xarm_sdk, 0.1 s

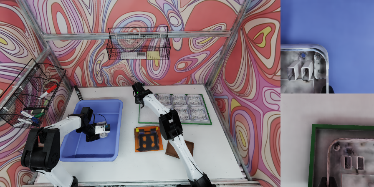R 582 -48 34, 58 -3 -82, -5 -100 0, 2. L 296 236 23, 5 -25 -97, -98 -19 0, 2. Camera -100 -44 873, 66 1 -75, -1 -100 -3
right.set_servo_cartesian([581.9, -47.8, 33.7, 179.9, -35.2, -2.6])
right.set_gripper_position(20)
left.set_servo_cartesian([296.2, 235.5, 23.0, -179.8, -14.7, -79.0])
left.set_gripper_position(18)

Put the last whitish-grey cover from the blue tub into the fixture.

right.set_servo_cartesian([578.0, -49.1, 6.3, 178.5, -32.8, -1.7])
right.set_gripper_position(0)
left.set_servo_cartesian([291.2, 235.0, 18.1, -180.8, -14.8, -79.3])
left.set_gripper_position(0)
